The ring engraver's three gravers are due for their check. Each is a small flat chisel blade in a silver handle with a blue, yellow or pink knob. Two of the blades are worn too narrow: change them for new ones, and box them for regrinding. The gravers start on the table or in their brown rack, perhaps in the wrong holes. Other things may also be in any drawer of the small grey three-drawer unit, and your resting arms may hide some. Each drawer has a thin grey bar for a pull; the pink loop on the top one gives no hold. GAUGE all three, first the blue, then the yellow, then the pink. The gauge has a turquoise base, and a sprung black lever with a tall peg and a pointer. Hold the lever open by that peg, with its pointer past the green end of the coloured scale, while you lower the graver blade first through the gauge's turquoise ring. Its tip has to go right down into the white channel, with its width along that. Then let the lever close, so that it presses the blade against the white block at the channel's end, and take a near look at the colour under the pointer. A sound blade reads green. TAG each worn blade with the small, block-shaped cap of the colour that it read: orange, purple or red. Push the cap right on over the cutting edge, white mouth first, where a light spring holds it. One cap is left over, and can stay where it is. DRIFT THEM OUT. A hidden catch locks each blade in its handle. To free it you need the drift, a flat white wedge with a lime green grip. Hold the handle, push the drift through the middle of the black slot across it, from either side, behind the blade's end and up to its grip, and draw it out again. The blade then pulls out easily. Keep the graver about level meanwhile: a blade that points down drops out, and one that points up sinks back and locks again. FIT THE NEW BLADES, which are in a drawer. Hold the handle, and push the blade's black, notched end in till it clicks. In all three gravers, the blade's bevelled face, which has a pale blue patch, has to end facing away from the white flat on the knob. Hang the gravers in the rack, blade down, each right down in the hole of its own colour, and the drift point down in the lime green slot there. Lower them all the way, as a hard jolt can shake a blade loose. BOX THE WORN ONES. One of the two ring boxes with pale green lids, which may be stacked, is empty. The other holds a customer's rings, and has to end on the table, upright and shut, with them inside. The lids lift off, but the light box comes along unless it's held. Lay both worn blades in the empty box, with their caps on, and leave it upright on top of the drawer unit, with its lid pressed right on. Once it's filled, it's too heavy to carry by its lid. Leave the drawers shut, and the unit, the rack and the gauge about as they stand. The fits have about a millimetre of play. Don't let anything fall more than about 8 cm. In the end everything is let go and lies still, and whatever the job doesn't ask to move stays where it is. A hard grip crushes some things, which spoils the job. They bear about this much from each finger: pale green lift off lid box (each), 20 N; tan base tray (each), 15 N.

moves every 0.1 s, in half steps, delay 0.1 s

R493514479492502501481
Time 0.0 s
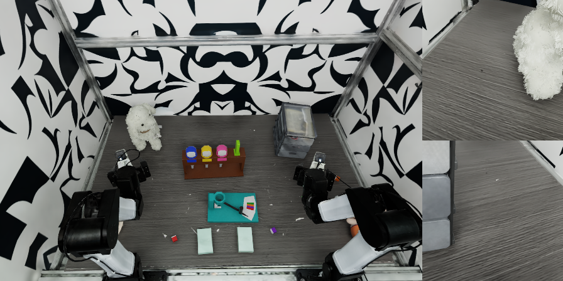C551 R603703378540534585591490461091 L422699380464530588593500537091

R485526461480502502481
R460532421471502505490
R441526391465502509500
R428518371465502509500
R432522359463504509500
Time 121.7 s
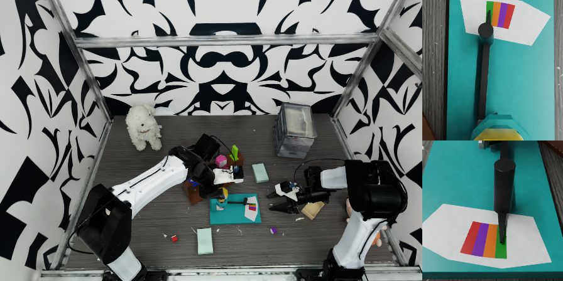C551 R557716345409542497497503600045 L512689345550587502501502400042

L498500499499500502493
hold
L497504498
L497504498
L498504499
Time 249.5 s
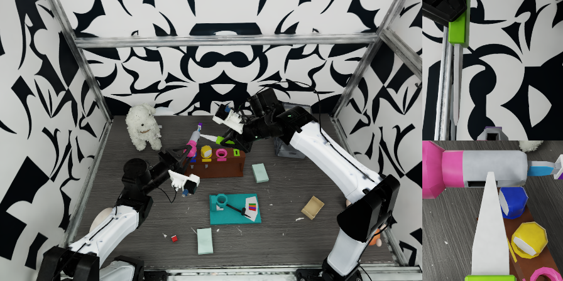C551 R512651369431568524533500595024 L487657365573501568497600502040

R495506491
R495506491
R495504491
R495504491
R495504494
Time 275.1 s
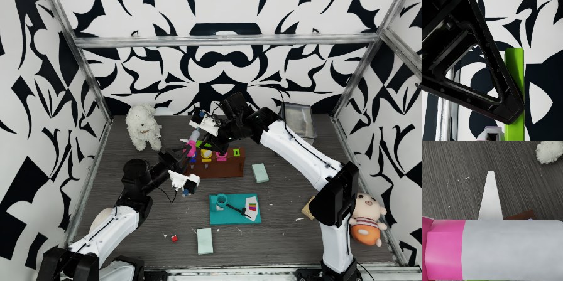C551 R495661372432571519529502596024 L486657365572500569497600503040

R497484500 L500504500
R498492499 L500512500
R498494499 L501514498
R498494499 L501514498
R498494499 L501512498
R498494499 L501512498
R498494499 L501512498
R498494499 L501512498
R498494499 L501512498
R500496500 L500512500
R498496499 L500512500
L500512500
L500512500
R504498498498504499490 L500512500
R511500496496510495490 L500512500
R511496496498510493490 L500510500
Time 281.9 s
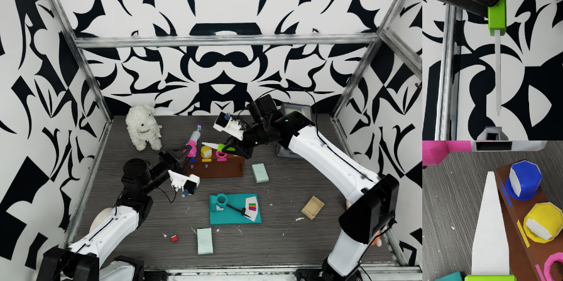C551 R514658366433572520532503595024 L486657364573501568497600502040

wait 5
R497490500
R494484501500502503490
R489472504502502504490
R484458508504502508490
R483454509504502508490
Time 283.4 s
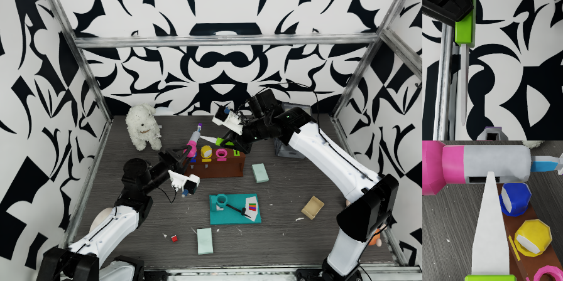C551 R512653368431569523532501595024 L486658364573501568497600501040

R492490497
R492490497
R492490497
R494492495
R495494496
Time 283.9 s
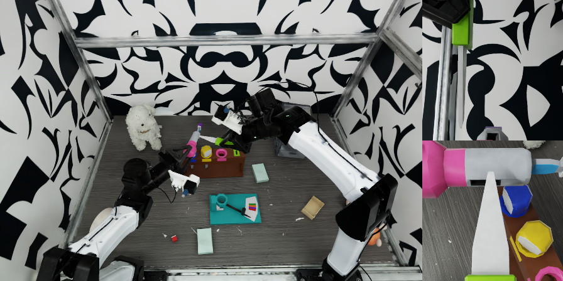C551 R511652368431569522533502595024 L486658364573501568497600501040

R497498498
hold
hold
hold
R500506500
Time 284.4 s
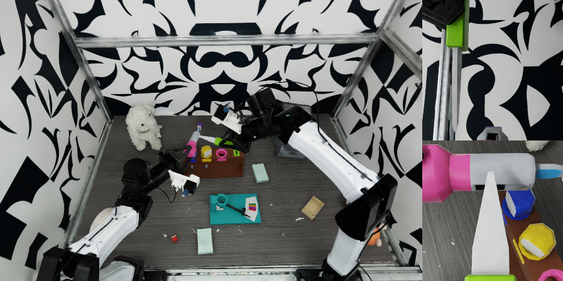C551 R511652368431569522532503595024 L486658364573501568497600501040

R502512501501500498490
R500518500
R502524501501498496490
R503528500
R502526501
R501532498502498494490
R501528498502498494490
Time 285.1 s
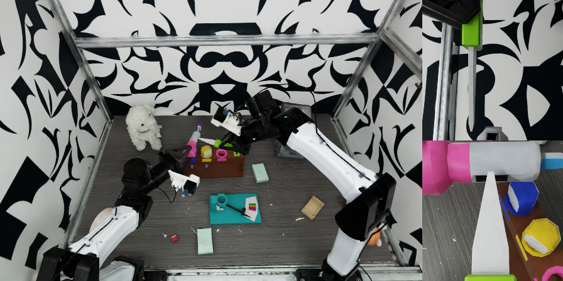C551 R511655367431570520532504595024 L486658364573501568497600501040

R502518501504498495490
R503514502505498496490
R504514505505498496490
R504514505505498496490
R504512505
R504512505
R505510504
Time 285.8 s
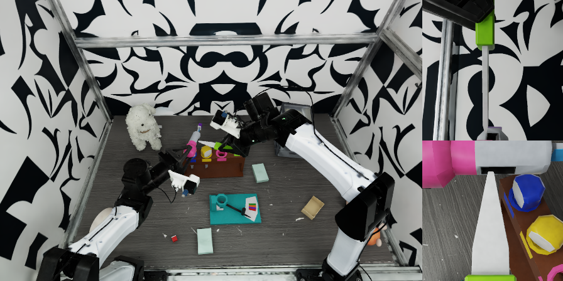C551 R511657367432571519531504595023 L486658364573501568497600501040

R505506504
R505500504
R503496502
R503494502
R502496501
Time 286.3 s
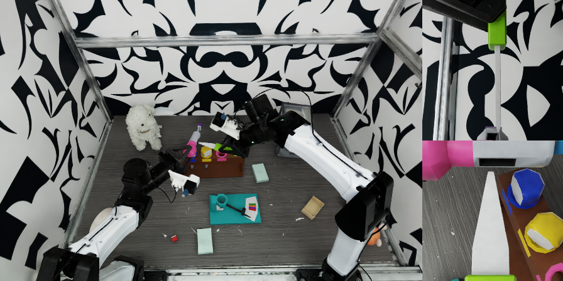C551 R511659367433571520530502595024 L486658364573501568497600501040

R503494500
R501494498
R501494498
R501496498
R501496498
R501496498
R501496498
R501496498
R501496498
R501496498
R501496498
R500496497
R500496497
R503496500
R508494503500502500490
R506496502
R504496501
R503496502
R503496502
R504496501
R503496502
R503496502
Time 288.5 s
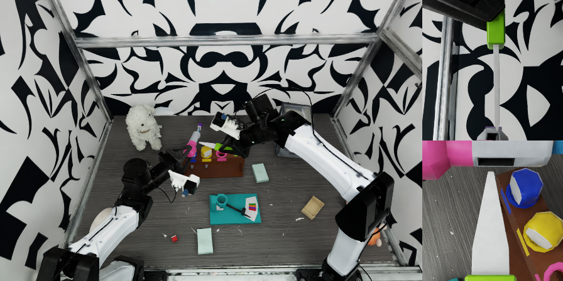C551 R511658367433571520530502595024 L486658364573501568497600501040

R502496501
R500494503
R499494502
R499496502
hold
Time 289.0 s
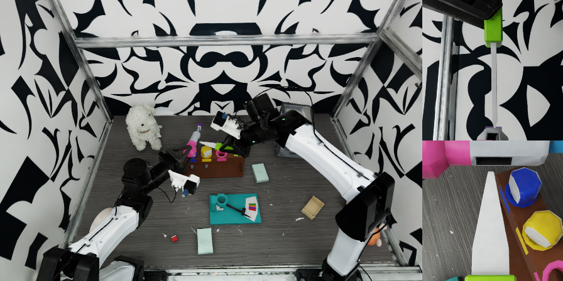C551 R512658367433571520531502595024 L486658364573501568497600501040

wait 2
R497502500
R496502499
R493500499
R490500497502498501490
R491500498
R492500501
R490500503
R488500503
R486500505
R486500505
R482502506
R481506505502498501490
R475510509500498503490
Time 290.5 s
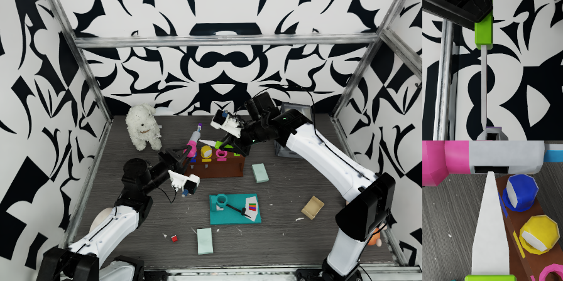C551 R511656368432570521531501595024 L486658364573501568497600501040

R473516509502496504490
R470520509
R469524507
R468528505
R465532506
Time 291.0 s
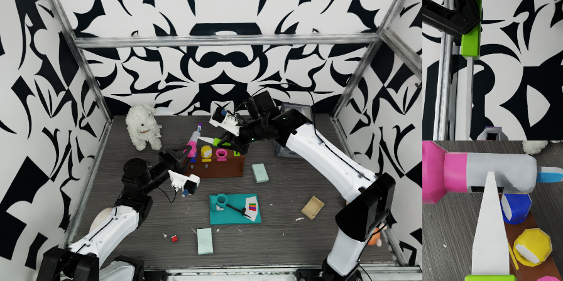C551 R509654369430568523530498595024 L486658364573501568497600501040

R464532507493498499490
R464528510
R464524510
R465524509
R465524509
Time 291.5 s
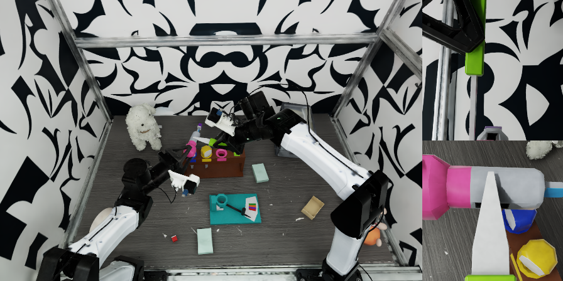C551 R506655370430568522529499596024 L486658365573502569497600501040

R465524509
R465524509
R467526510
R468528508495500496490
R469530507495502496490
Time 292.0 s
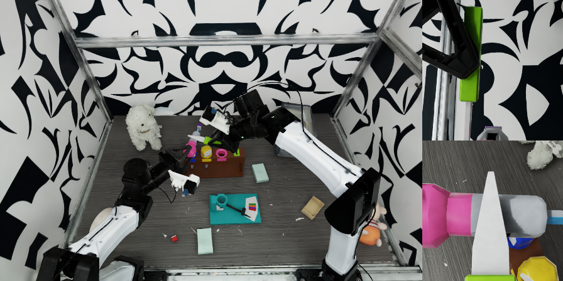C551 R502654371429567522529498596023 L486658365573502569497600501040

R469532507494502495490
R469530507492500497490
R471528508492500497490
R476532504492500497490
R479534501492500497490
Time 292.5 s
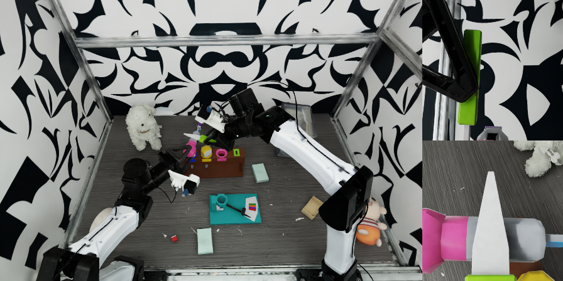C551 R499654372428566523529498596024 L486658365573501569497600501040

R477534500494500495490
R476534502494500495490
R476532504494500495490
R479532504492502497490
R483532502492502497490
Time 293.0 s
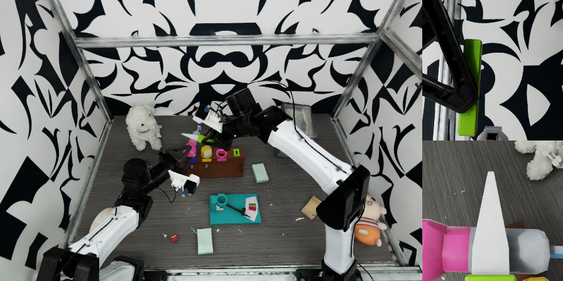C551 R497654372428566523528498596024 L486658365573501569497600501040

R484534501492502494490
R484534501494500495490
R484532501494500495490
R486534502494500495490
R488530503494500495490
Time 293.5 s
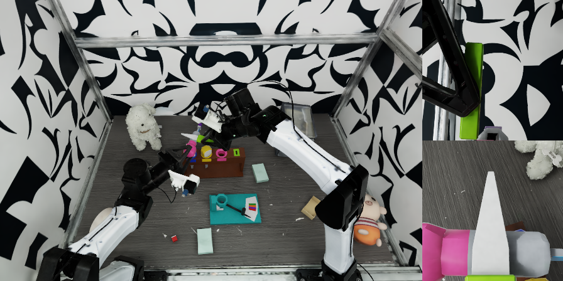C551 R496655372429566522529498596024 L486658365573502569497600501040

R492524501495500496490
R496520499 L500496500
R500518497 L501494498
R500518497 L501492498
R500516497 L501492498
R500516497 L501492498
R500516497 L501492498
R500516497 L501492498
R500516497 L501492498
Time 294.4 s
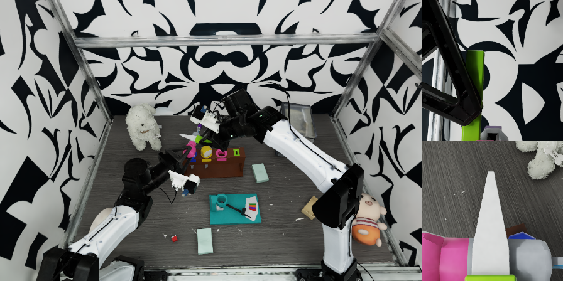C551 R495656373429567522529499596024 L486659365572503569497600499040

R502514497 L501494498
R502514497 L501492498
R502514497 L501492498
R502514497 L501492498
R502512497 L501492498
R502512497 L501492498
R504512495 L501492498
R502510497 L501492498
R506510495495500496490 L501490498
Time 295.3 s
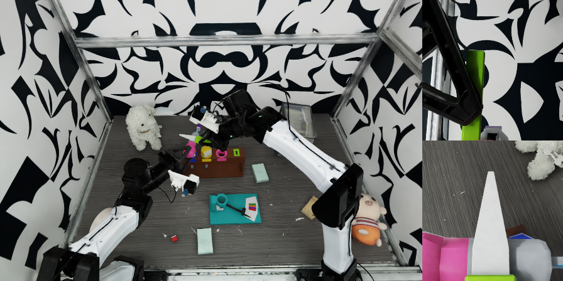C551 R495656373429567522529499596024 L486659365572503569497600499040

R508508493494502495490 L502490497
R512502491495504494490 L501490498
R515496491493504492490 L501490498
R520492490495504494490 L501490498
R524484488496504495490 L501490498
R534490486496504495490 L500494500
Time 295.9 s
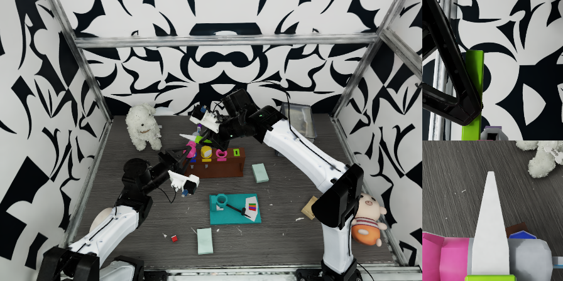C551 R495656373429567522529500596024 L486659365573502569497600500040

R543490483 L500494500
R556490480 L499496502
R565490482 L496494505
R566492480 L491496508503492500490
R570494481496502495490 L489498511503490500490
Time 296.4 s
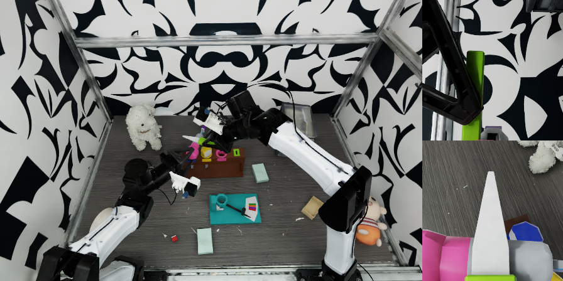C551 R498655370429567522530500595024 L488658363576502565497600501040

R573496484498502493490 L485500513500490500490
R575498482496502492490 L486502512500490500490
R568502484497504490490 L487504510497490500490
R562506485496504489490 L488506509497492500490
R555512487494504488490 L492508507497494500490
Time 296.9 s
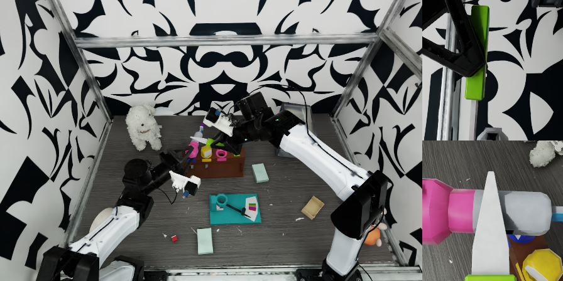C551 R505655369428566522529500596024 L488657364574500567497600503040

R553516488493504489490 L495508504
R550518488491504488490 L497508500
R550518488493506487490 L500506500
R547514488493506487490
R545512487493506487490
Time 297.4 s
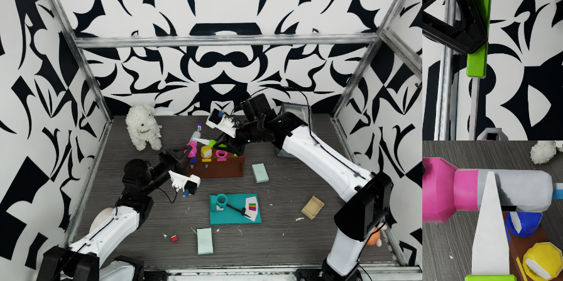C551 R506656368427565521529501596024 L487658364573501569497600502040

R544512489493506487490
R541510489493504487490
R539510489493504487490
R534510489493504487490
R529510489493504489490
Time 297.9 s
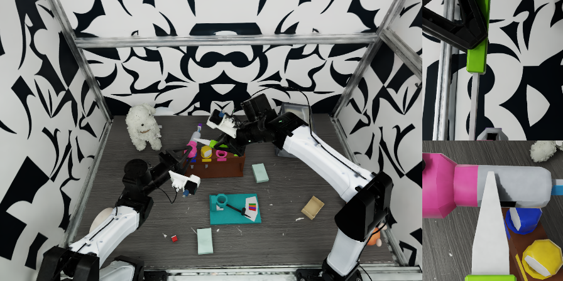C551 R507656368428566521528500596024 L487658364573501569497600501040

R529510489493504489490
R527510491493504489490
R526510490493504489490
R526510490493504489490
R526510490493504489490
R526510490493504489490
R526510490493504489490
R526510490493504489490
R526510490493504489490
R526510490493504489490
R526510490493504489490
R527506491493504489490
R527504491494504488490
R529496492496504489490
R531490493497506490490
R528482496501506493490
R527474498502506497490
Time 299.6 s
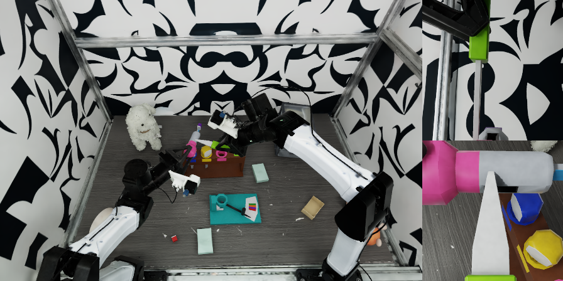C551 R510658367432570520530502595024 L486657365572499570498600503040

R515454504511502506490 L506516495490506503490
R508440509516502512490 L507542498481506505490
R508436509518500516490 L507554501475504506490
R508434506519500518490 L503554502476502504490
R506426505521500519490 L502550504478502506490
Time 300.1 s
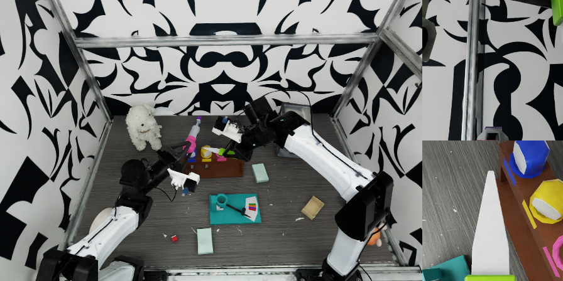C551 R515663365439578517534506594024 L486652364572494569499599510040

R501414506524498521490 L503542502482502504490
R495410509526498522490 L500534503485500503490
R491414511526498522490 L499522502492500501490
R489424514526496522490 L500512500
R485428516527496524490 L498506499
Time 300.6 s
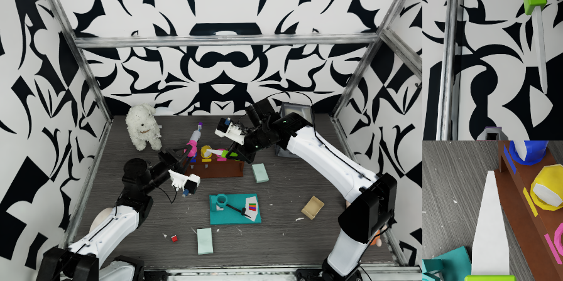C551 R517664364440578517535506593024 L487657365573501568497600502040

R484430518527496524490 L498502499
R481428518529496525490
R480424520530496526490
R478426518529496525490
R478422518529496525490
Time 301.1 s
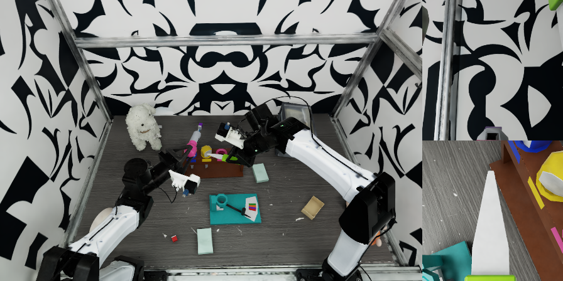C551 R517669364441579516535507593024 L487658365573501568497600502040

R475418519529496525490
R472414519528494526490
R471410521528494526490 L500496500
R471410521528494526490
R468410521526494525490
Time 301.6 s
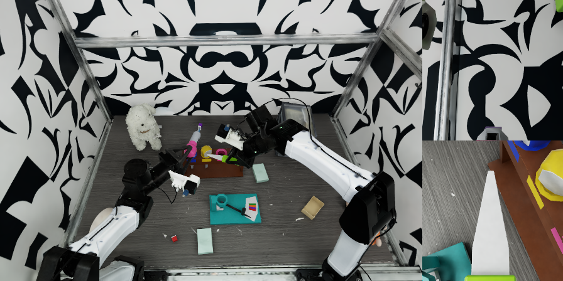C551 R517670364441579517535507593024 L487658364573501568497600502040

R467412523526494525490
R464412523526494525490
R464412523526494525490
R463410522526494525490
R464410523526494525490
R464412523526494525490
R466414524526494525490
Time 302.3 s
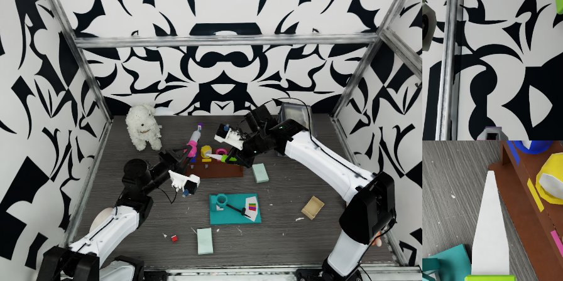C551 R517670364441579517535506593024 L487657364573500568497600502040

R466414524526494525490
R468422521523494523490
R476440512518494519490
R485460503513496513490
R493476499507498508490
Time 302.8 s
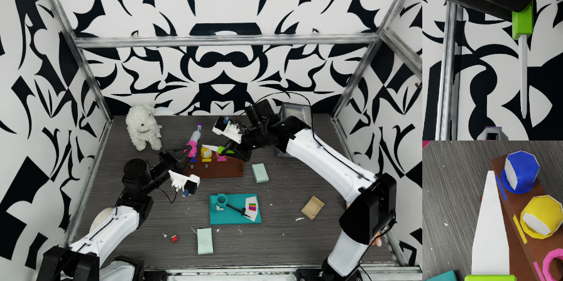C551 R513662367434572522533501594024 L487657364573500568497600502040

R500482497505498504490
R502492497
hold
hold
R503504500
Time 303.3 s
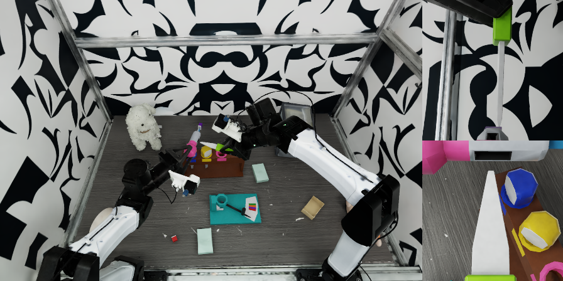C551 R512659367432569523532499595024 L487657364573500568497600502040

R503504500
R503504500
R503504500
R503504500
R503504500
R503504500
R503504500
R502504501
R503504500
R503504500
R503504500
hold
R502500501
R502496501
R502496501
R500494503
R498492503
R498492503
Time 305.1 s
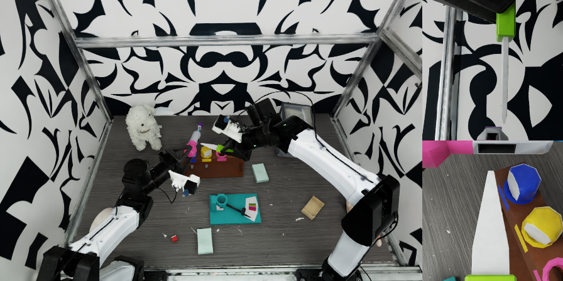C551 R513660366432570522532500595024 L487657364573500568497600502040

R498492506
R498490506
R498490506
R498492503
hold
hold
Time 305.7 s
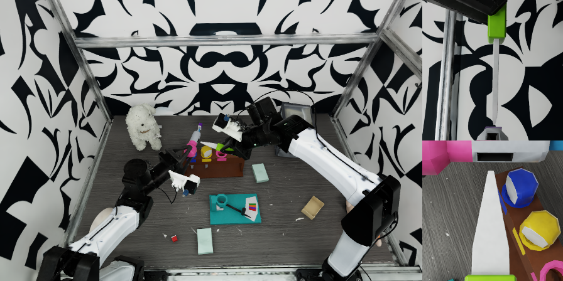C551 R512658367432570523532499595024 L487657364573500568497600502040

R500502503
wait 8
R499504502
hold
R499504502
hold
hold
hold
hold
hold
L504500498
R500502500 L506500495500502500490
R498502499 L509500495
L513500493499504502490
R498500499 L515500491
R498500496 L515498491500506500490
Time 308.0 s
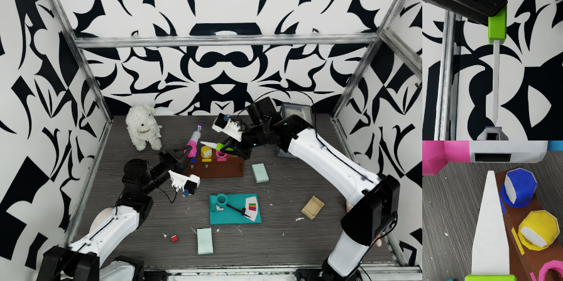C551 R512659367432570523532499595024 L487658364573501568497600501040

R498500496 L517496491502506501490
R498500496 L516494489503506500490
R496500495 L517494491503506500490
R496500495 L517494491503506500490
R496500495 L513494493
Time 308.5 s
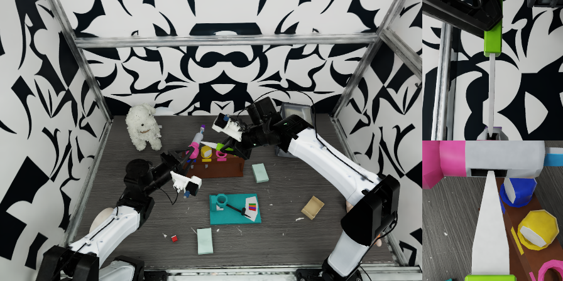C551 R512659367432570524532499595024 L489658363575502567497600501040

R498500496 L511494493
L509494495
L509494495
L509494495
L509494495
L508494496
L505494496
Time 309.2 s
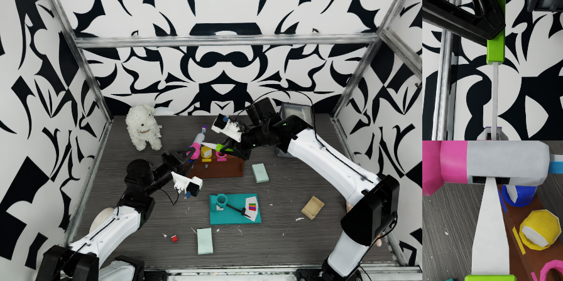C551 R512659367433570523532499595024 L490658363575502566497600501040

L505494496
L505494496
L505494496
L505494496
L505494496
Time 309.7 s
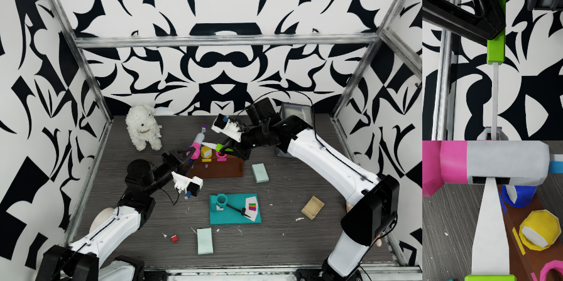C551 R512659367433570524532499595024 L490658363575501566497600501040

L502494497
L502494497
L502494497
L502494497
L502494497
L502494497
L502496497
L502496497
L502496497
L502496497
L501498498
L501498498
L504498498502500501490
L506498499
L508498499
L510498497502498501490
L510498500
L505500504502494501490
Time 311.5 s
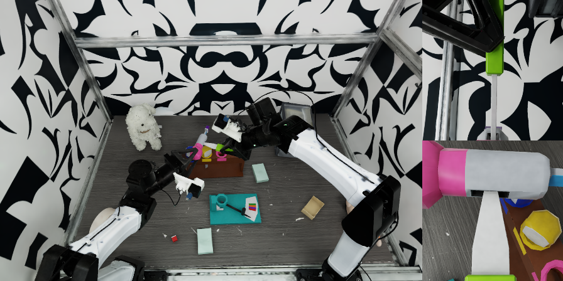C551 R512658366432570523532499595024 L492658362577501564497600502040

R500502503 L497500510502490501490
R501504506 L496502512502488501490
R502504504 L495502514500486500490
R502504504 L493502515500486500490
R502504504 L495502514500486500490
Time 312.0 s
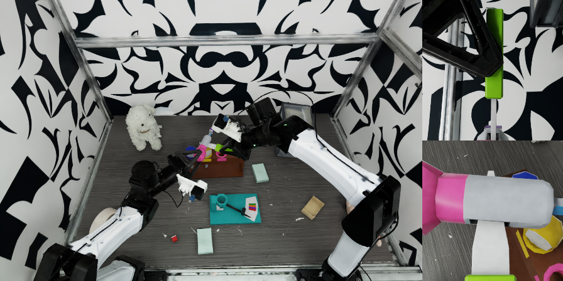C551 R512658366431569523531500595024 L495658360578501562496600504040

R502504504 L495504514500486500490
R502504504 L497504513500486500490
R503504502 L499502512498486499490
R503504502 L499504512498486499490
R502504501 L501502511498486499490
